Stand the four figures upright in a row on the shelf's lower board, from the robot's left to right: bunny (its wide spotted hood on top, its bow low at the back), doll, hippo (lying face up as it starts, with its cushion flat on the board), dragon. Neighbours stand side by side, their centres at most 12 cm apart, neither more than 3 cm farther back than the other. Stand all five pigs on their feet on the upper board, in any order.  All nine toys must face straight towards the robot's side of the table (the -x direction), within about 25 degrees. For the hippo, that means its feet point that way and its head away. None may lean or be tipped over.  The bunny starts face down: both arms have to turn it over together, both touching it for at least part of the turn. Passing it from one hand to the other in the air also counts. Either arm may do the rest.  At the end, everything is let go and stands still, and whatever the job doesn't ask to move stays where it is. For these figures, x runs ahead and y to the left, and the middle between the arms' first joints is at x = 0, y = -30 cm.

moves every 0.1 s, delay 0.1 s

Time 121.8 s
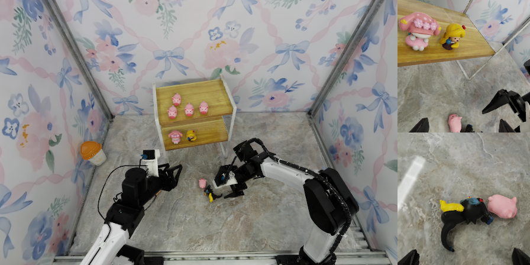C552 R520713340436576487461483591084 L475672346552531580582454465065

L500496501
hold
L500503500
L500504499
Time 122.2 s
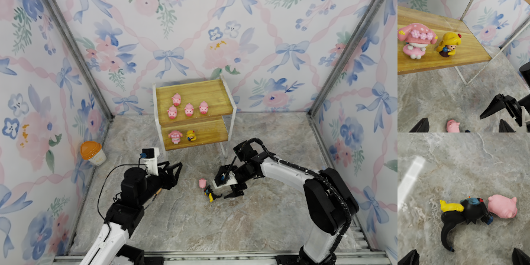C552 R520713340436576487461483591084 L475670346552529580581454464065

L500503499
L500504500
L500503500
L500503500
L500503499
L500503499
R493504504502501501500 L500503499
R486508507503503502500 L500503499
R480517504502502502500 L500503499
R478527499 L500503499
R482534495498501498500 L500502499
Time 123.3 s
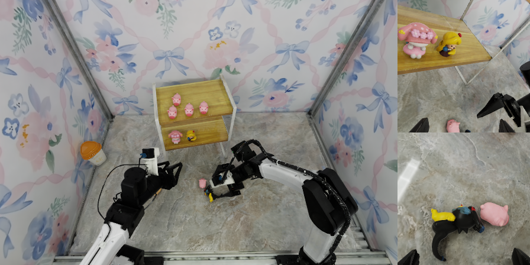C552 R516713341433574489462479590084 L475670346552529580581454464065

R485535494498501497500 L500502500
R489528497499501497500
R492523499499501497500
R496519500499501497500
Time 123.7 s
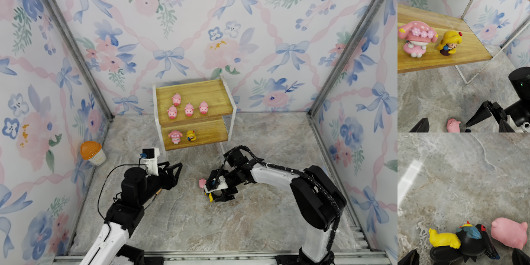C552 R511719338434574487461481590084 L475670346552529580581454464065

R499517500499501497500
R499514501
R499512501
R500512501500501498495
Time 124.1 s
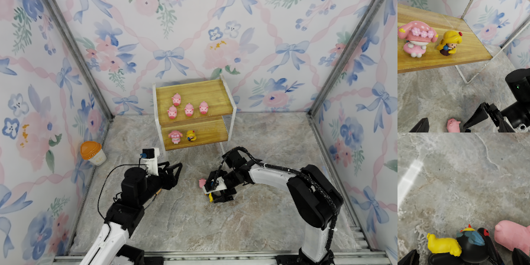C552 R510721338434574487461482590084 L475670346552529580581454464065

R500512501500501498495
R500512501500501498493
R501511500500501498493
R501507499500501498493
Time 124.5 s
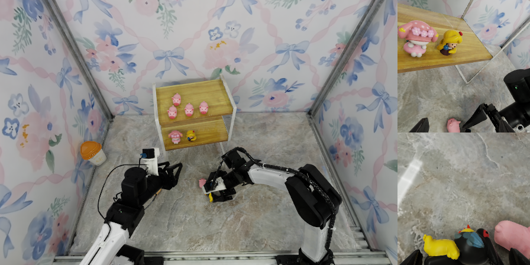C552 R510723338435575487461482590076 L475670346552530580581454464065

R501503499500501499493
R501501499500500500493
R501501500500500500493
R501500499500500500493
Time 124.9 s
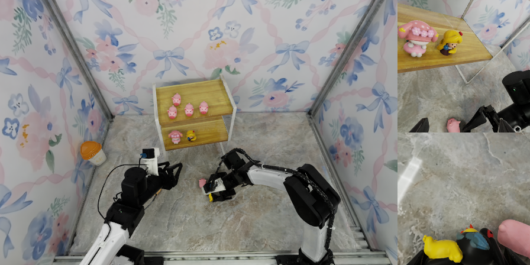C552 R510724338436576488462482591068 L475670346552530580581454464065

R501500499500500500495
R501497499499500500495 L504499494503502501500
R501495499499500500506 L509497489506504501500
R501483499501499501500 L517494477513508502500
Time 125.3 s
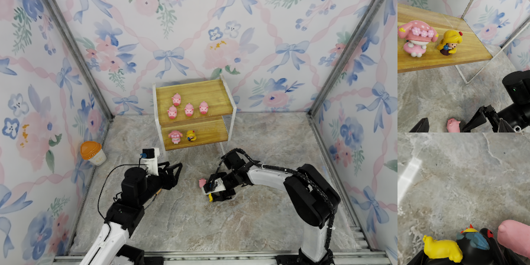C552 R510724338435575488462482591068 L475670346552529580581454464065

R500471500502498503500 L525490467520511503500
R496449500509493512500 L529484462526512503500
R490428503517489522500 L529479462530511501500
R483407502529480536500 L524478473527508499500
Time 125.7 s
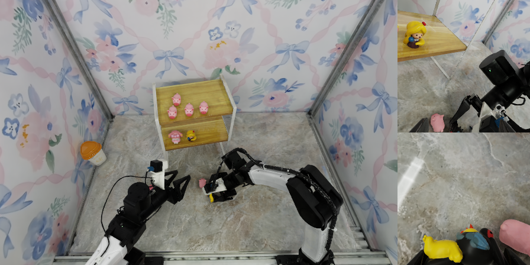C552 R510720337434574488460480589068 L485670334564518575574462445065

R479399499538474544500 L520480483523505498500
R479397496545469548500 L512482496517501498500
R479395494551467549500 L509490502511499499500
R483401493550469545500 L503494504507497500500
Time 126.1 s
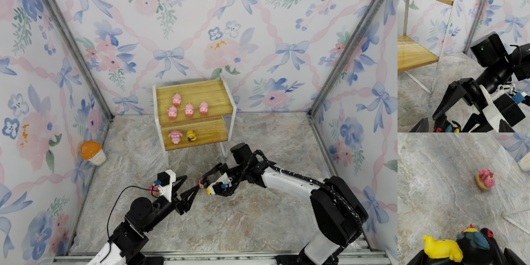C552 R505696338414549491458439568068 L492665327571503570568472432065

R488408491548472540500 L500495502505498500500
R493428492538480530500 L498495501504498500500
R497443494528486522500 L498497501504498500500
R499456497520492515500 L498497501503498500500
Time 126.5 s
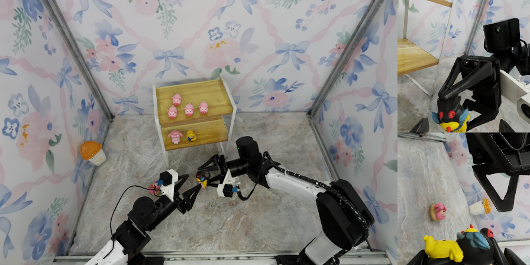C552 R499678337404524483472409532068 L493665328571502571569474432065

R501464498514495511500 L498497501503499500500
R502469500511497508500
R502471500509497507500
R502473500509498506500
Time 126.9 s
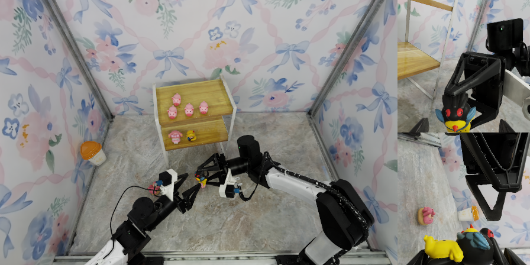C552 R499675336404519480476406524068 L493665329570501571569475432065

R502473501508498506500
R502475501507499505500
R501483501505499504500
R500493500502500502500
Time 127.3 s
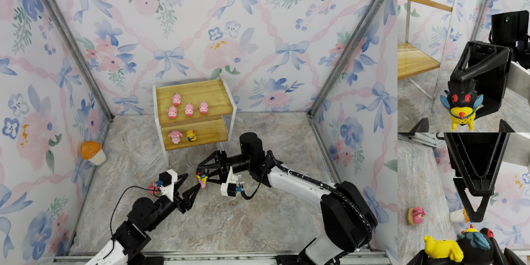C552 R499668336403516480480404518068 L493665328570500571569476432065

hold
R499504501
R500504501
R500504500
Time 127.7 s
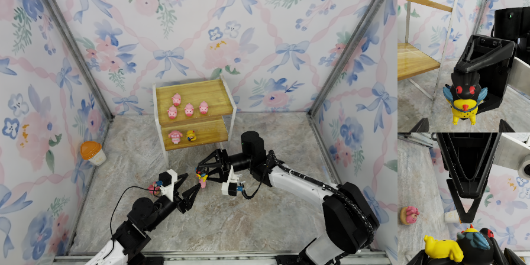C552 R499666336403515480482403515068 L493665328570500571569476432065

R500505500
R500504500
R500504500
R500504500
R500504500
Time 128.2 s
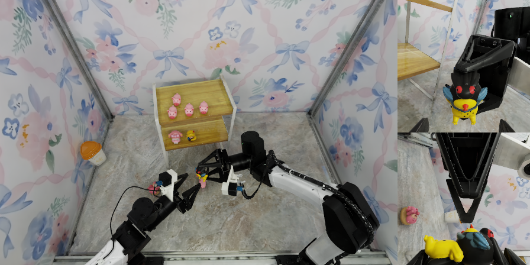C552 R499666336403515480482403516068 L493665328570500571569476432065

R500504500
R500504500 L504497505501499499500
R500504501 L507493510501498499500
R500503501 L514490515
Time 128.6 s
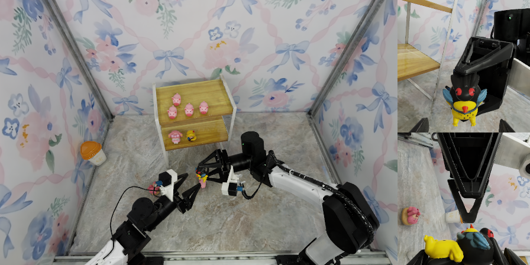C552 R499667336403515480482403516068 L493664329570500572569476432065

R499502501 L519488519
R499502501 L520483519503499498500
L517481519504499497500
L512481514504499497500
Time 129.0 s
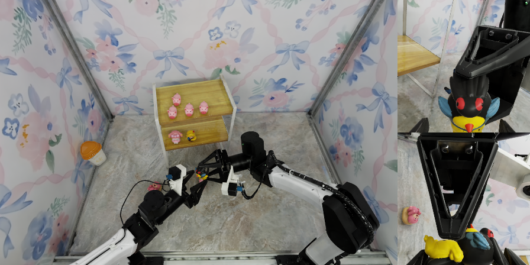C552 R499667336403515480482403516068 L499668334569506572571475434065

L510482511504500497500
L508483508504500497500
L506485506503500497500
L505486504503500498500
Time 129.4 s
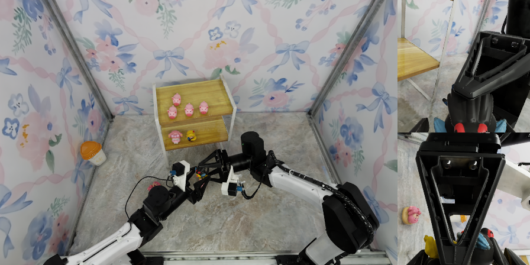C552 R499667336403515480482403517068 L501668337569505572571475434065

L504485503503500498500
L504485503503500498495
L504486503503500498495
L504486503503500498493
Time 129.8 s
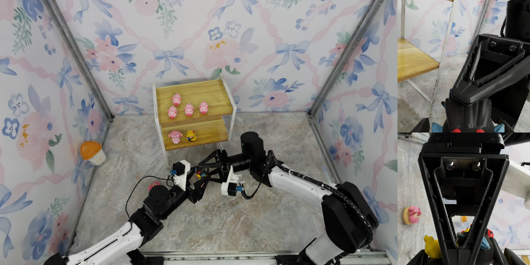C552 R499668337403515480481403517068 L501667337569505572571475434062

L503489502502500498493
L501493501502500499493
L500498501501500500493
L500500501500500500493
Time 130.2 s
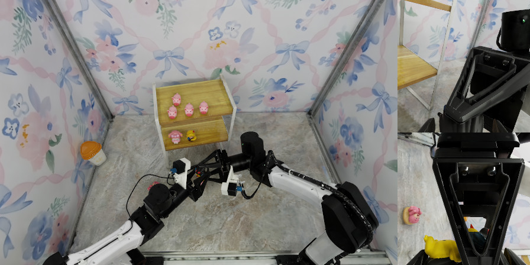C552 R499668337403515480481403517068 L502664338569502572570476433052

L501500500500500500493
L501500499500501500493
L501500499500501500495
R500499500501500500515 L501500499500501500495
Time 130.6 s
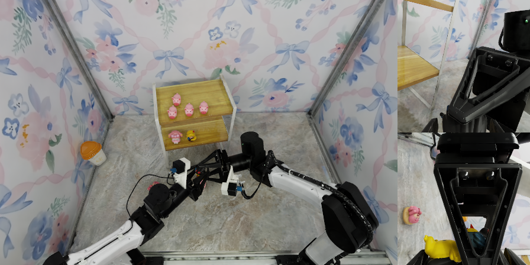C552 R499668337403515480481403517068 L502664338568502573571476434048

R500499500501500500515 L501500499500501500506
R500499500501500500510
hold
R503499500
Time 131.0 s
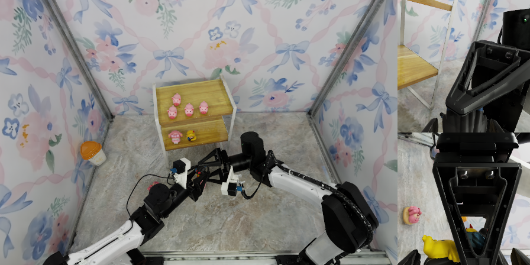C552 R499668337403515480481403517082 L502664338569502572571476433048

R506499501
R515498503499500499500
R525497504498501499500
R539496505491507496500 L502500506501496501500
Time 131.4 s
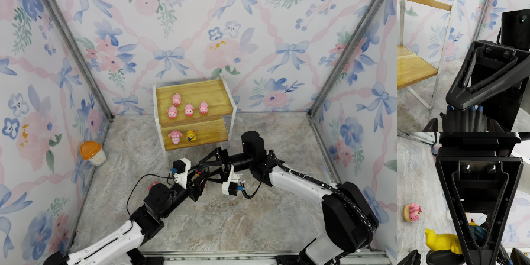C552 R501668338403516482481403517082 L502664338569502572570476433048

R547494502486513494500 L504500511502493502500
R555498500474524491500 L510501526504485504500
R558504502464533489500 L512500538506478505500
R560513506455542490500 L513499550508469507500
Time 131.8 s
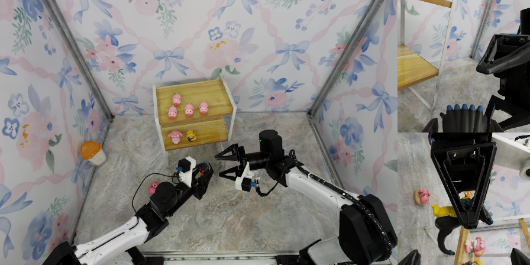C552 R516667341402520497480407532082 L506666341566504575574479436048

R561518509450548491500 L509497557510462507500
R562522510448552496495 L506495561511457509500
R564523510449555500495 L503496562510455509500
R566523510452557505493 L500500558507460509500
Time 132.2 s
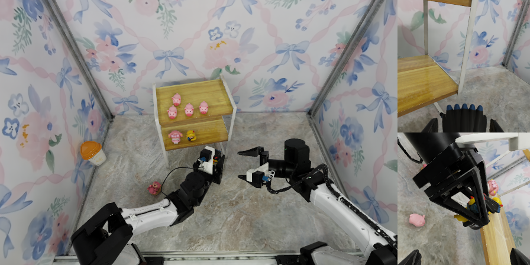C552 R535669344410532530499430571079 L516668358540504591591492460048

R567522510455559509493 L498505553505465508500
R567520509461559513495 L493509540502476506500
R568518507465560516500 L492512530501484504500
R568516506471560519500 L489510516499490503500
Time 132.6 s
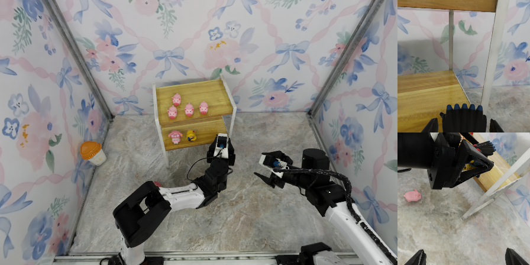C552 R555673347434544561548462579071 L521668374513499599599500487048

R568513506476560520500 L489507510499493502500
R560512504482553519500 L491506505499495501500
R554509503487547518500 L493507504499496501500
R539507501491534513500 L493507504499497501500
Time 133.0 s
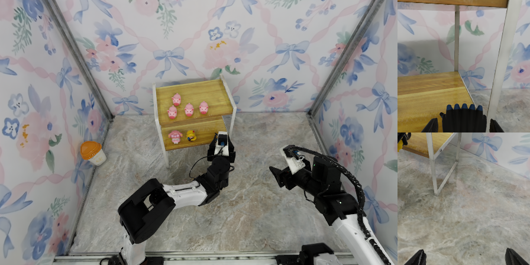C552 R573675349465551578587488547071 L520669376509499600600500491048

R527505500495523509500 L494508504499497502500
R515502499498513506500 L494508503499497502500
R509500498500508504500 L496506502
R506500498501505502500 L498504500
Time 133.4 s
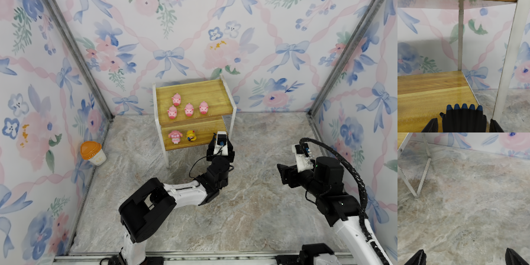C552 R580677349479554581596498527071 L518670377507499600600501494048

R504500498501503501500
R503500498
R503499498
R502499499
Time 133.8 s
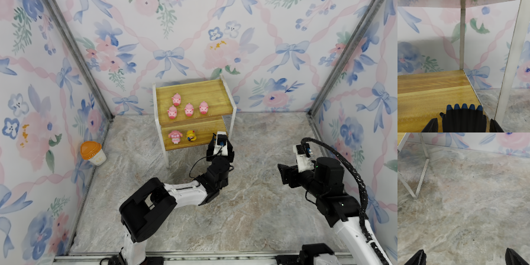C552 R580677349480554582597499525071 L518670377506499600600501494048

R502499499
hold
hold
hold
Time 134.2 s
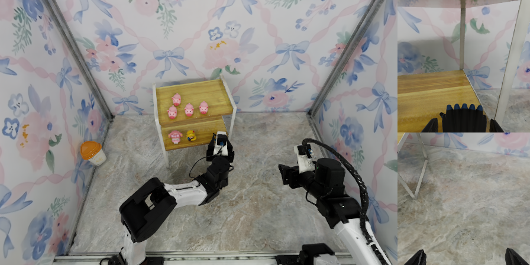C552 R581677348480553582597499524071 L518670377506499600600501494048

hold
L500503504
L500504507
L499507517
L500506525
L503503529
L505499529501503498500
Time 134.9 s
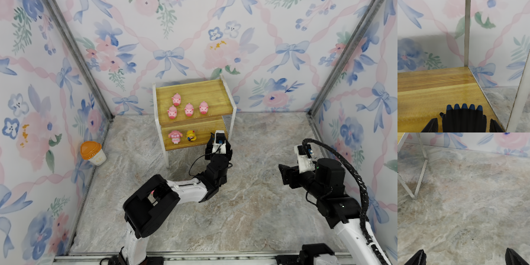C552 R581677348480553582597499524071 L516674382503501600600503497048

L508498523501504498500
L509498519501504498500
L508500513500503498500
L508501509500503499500
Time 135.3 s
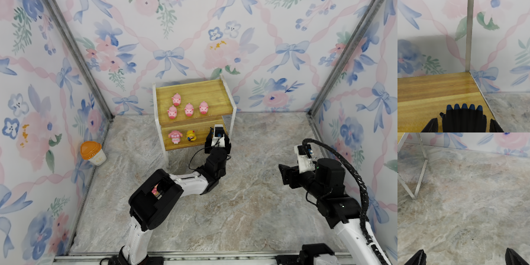C552 R581677348480553582597499524071 L516675390503500600600502497048

L506502505
L506503504
L505503503
L505504503
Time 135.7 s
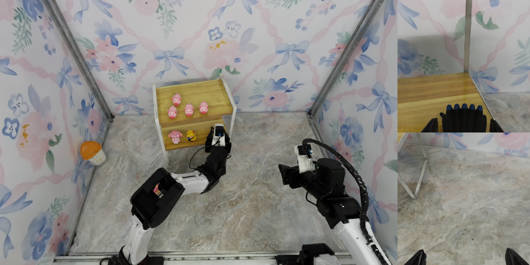C552 R581677348480553582597499524071 L517676391504499600600502496048

L505504502
L505504502
L505504502
L505504502
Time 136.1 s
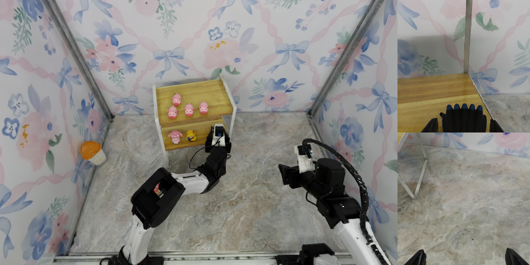C552 R581677348480553582597499524071 L517676391504499600600501496048

L505504502
L504504501
L502504501
L501504500
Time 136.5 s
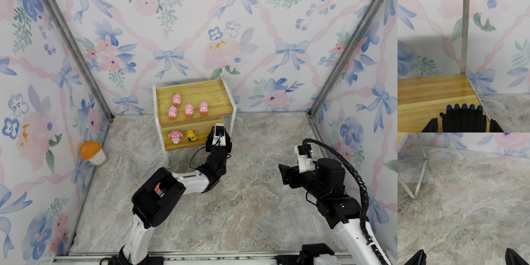C552 R581677349480553582597499524071 L518676391505498600600501495048

L501504500
L500504500
L500504500
L500504500
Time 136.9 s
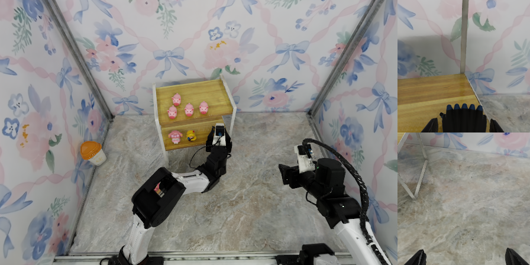C552 R581677349480553582597499524071 L518676391505499600600501495048

L500504500
L500504500
L500504500
L500504500
L500504500
L500502499
L500500499
L500500500499500501514
L500500500499500501508
L499498499
L499490499502499498500
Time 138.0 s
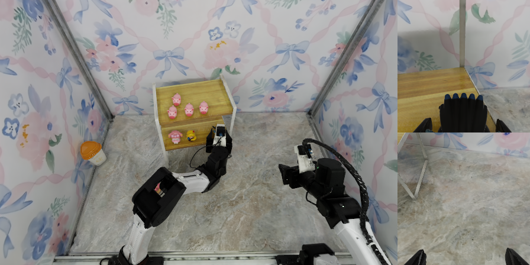C552 R581677349480553582597499524071 L518678392506502600600503494059

L499485496504499496500
L500484493504499496500
L499484484504499496500
L496484476504499497500
